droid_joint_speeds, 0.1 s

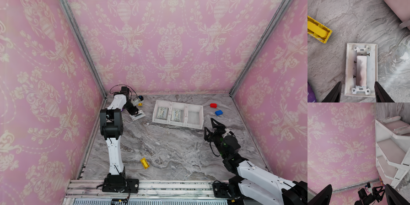R joints 26 55 11 39 14 106, 308 -201 196, 97 21 -10, -15 22 -96, 80. L joints 3 127 105 -53 16 53, 486 288 74, 26 -26 -93, -77 -63 -4, 49. Camera -134 88 897, 65 5 -76, 5 -100 -3

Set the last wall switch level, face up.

[0.00, 0.00, 0.00, 0.00, 0.00, 0.00, 0.14, -0.01, 0.00, 0.00, 0.00, -0.01, -0.01, 0.46]
